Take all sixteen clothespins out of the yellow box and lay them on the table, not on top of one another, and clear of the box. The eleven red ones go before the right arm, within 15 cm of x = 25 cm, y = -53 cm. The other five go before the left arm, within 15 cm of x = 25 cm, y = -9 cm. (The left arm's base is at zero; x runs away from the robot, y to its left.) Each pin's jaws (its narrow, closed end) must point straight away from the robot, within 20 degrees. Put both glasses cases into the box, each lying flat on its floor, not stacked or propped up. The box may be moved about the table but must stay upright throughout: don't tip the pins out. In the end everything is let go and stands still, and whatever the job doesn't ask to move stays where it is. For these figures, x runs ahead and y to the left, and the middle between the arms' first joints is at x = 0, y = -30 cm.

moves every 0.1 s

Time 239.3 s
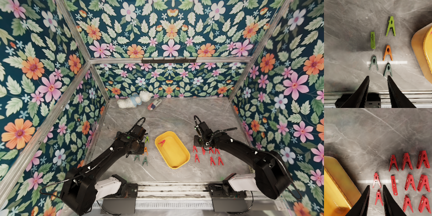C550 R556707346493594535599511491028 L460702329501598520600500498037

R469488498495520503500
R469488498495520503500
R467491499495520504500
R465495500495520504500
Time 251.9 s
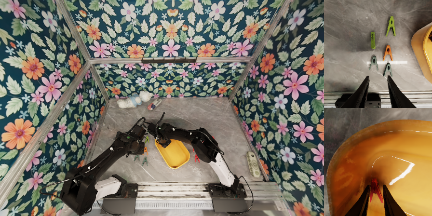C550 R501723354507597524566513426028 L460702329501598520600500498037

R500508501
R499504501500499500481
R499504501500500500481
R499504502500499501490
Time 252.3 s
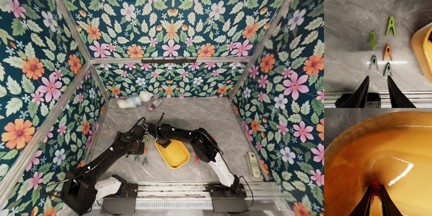C550 R501724354508597523566512426020 L460702329501598520600500498037

R499503502500499501490
R499498501501500502490
R498492501
R498476501503500505490
R498461501505500508490
R498446501507500511490
R497432503509500514490
R495438503509500513490
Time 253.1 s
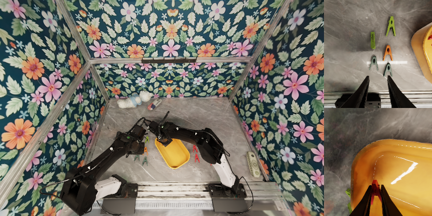C550 R501713354501596528564521426020 L460702329501598520600500498037

R497452502507500510490
R499472500504499506490
R501484498502499503490
R500486498501499503490
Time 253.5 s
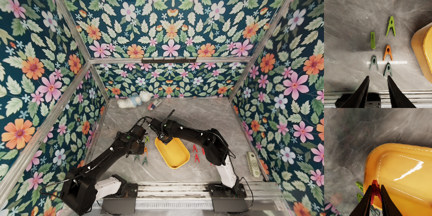C550 R501707354497595531563526427020 L460702329501598520600500498037

R499484499502499503490
R499484499502499503490
R499484499502499503490
R499485499502499503490
R500488499
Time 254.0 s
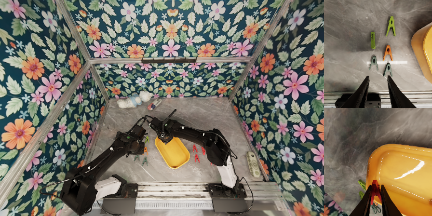C550 R500704355495594533563529428020 L460702329501598520600500498037

R500494499
hold
R500503499
R500503499
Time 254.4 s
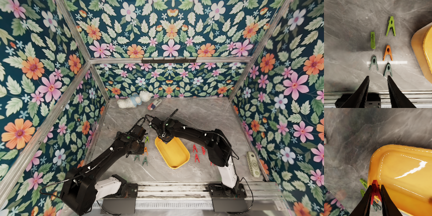C550 R500702355494594533563530428020 L460702329501598520600500498037

R499503499
R499502500
R499502500
R500502500
R499502500
R499502500
R499502500
hold
R500502500
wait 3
R500502500
R503495500
R506489501499498499490
R515483502499495498490 L502500508502501501540
R523476503500493498490 L504499516503503501540
R527476505501491499490 L507499530506504502531
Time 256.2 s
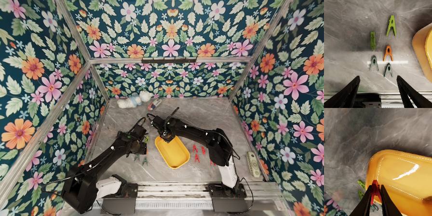C550 R504702355495595531566527430020 L460703330500598519600501497079

R530479503501490499490 L510495544509506502512
R526486502501489499490 L511493549511506501506
R524491502501489499490 L511492552513507501500
R523493503502488499490 L511492552513508501500
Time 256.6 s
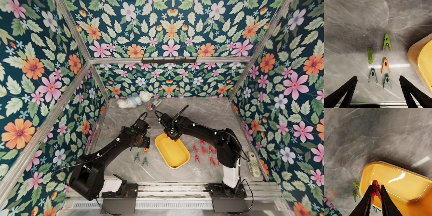C550 R514700356496595530573523436020 L463703343499597526600503492087

R524491505503488500490 L511493554513508502500
R525489507504487501490 L512492556513508502500
R526488507504487501490 L512492556513509501500
R526489507504486501490 L512492556514509501500
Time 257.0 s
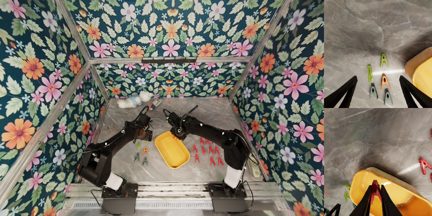C550 R523701356495596529579521443020 L466703355500594533599505486087

R516489506503489501490 L509492542511507501500
R517490506503488501490 L510492542511507501500
R521491506504487501490 L510491545512507501500
R529493505504486500490 L511492553513508500500
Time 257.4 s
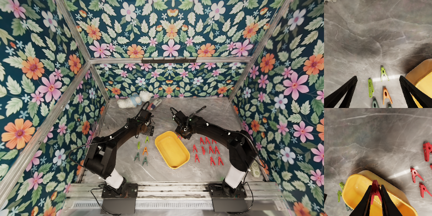C550 R530701358493596528585520451020 L468703367501591540598508480087

R522490506504489501490 L509493543511506500500
R517493507505488501490 L510492543511506500500
R516498507505487501490 L512491546512507500500
R521503505504486500490 L513491553513508500500
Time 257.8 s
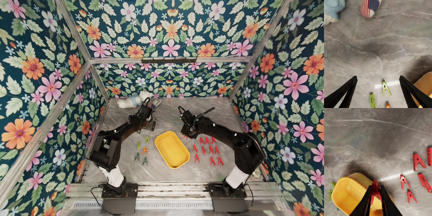C550 R539702358492596528590519460020 L470703378503588547596510475087

R515499507504489501490 L510492542511507500500
R514499508505489501490 L511492542511507499500
R515502508506487502490 L512491544511508499500
R520506507506486501490 L515491552512509498500
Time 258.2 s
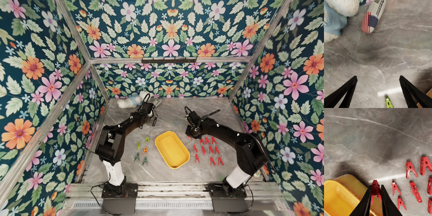C550 R546706359491596527594517469020 L472703390505584554595513471087

R524512509505486501490 L515492555513509498500
R523515512506484501490 L516491554513510498500
R518514512506485501490 L515491548512510498500
R510519510503487500490 L515490548512510498500
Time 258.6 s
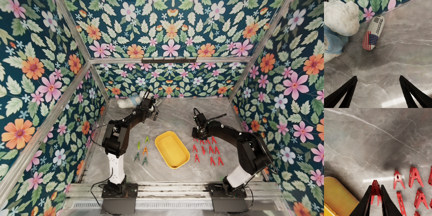C550 R557714360490596525597515479020 L475703404509579560592516466087

R502525510499490499490 L515490550512510497500
R498523507498493500490 L514491542511508497500
R497520504497496500490 L512494539509507498500
R497511506498498501490 L511497537507507498500
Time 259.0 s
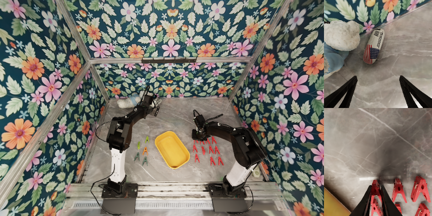C550 R559722360491597521598512486020 L478702417514574566590518461087

R497506506 L510498539506506498500
R497502506 L507501536504505498500
R496497508502500502514 L505504530502504499500
R497497507502500501509 L505506527500504500500
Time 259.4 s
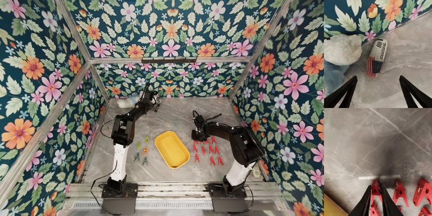C550 R559724360491598519598512487026 L479703428516572568589519459087

R497497507502500501506 L504507522499503500500
R497497506 L504508519499503500500
R498491505503500502500 L503507511
R499485503505500502500 L503506506
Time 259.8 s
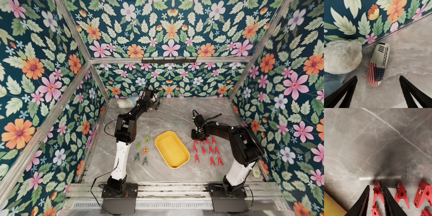C550 R558724361490597520598512487029 L480704433516572567589520458087

R499472499506500502500 L503503503
R499458497508500502500 L503501504
R500457488505500499500 L503501505
R501464480501500496500 L503500505
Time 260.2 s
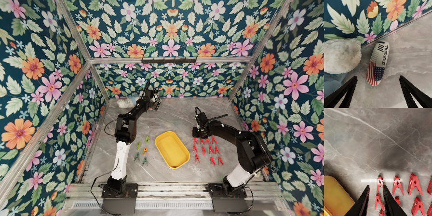C550 R558713362488595527598516488029 L480705433516573566588519457087

R502474472497500493500 L503500505
R502480469495501492500 L503500504
R504484475496502493500 L502499504
R505485479497503493500 L501498503
